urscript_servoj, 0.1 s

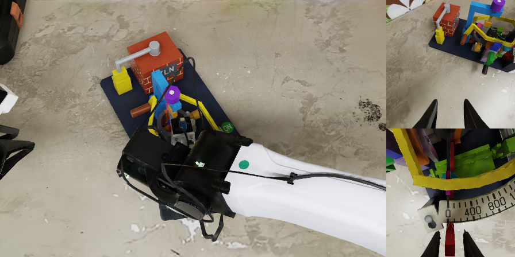R joints 61 104 80 -57 12 51, 205 5 91, 25 4 -97, 16 -99 0, 31. L joints 13 59 48 -45 38 42, 267 263 181, 56 -49 -66, -66 -75 -1, 33. Camera 11 17 709, 46 -3 -89, -3 -100 2
servoj([1.0620, 1.8173, 1.4019, -0.9891, 0.2123, 0.8940]) # right
rq_move(171) # right
servoj([0.2306, 1.0315, 0.8438, -0.7822, 0.6555, 0.7398]) # left
rq_move(167) # left

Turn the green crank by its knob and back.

servoj([1.0683, 1.8099, 1.4390, -1.0443, 0.2139, 0.8998]) # right
rq_move(168) # right
servoj([0.1411, 1.0906, 0.7439, -0.5691, 0.6871, 0.6906]) # left
rq_move(170) # left
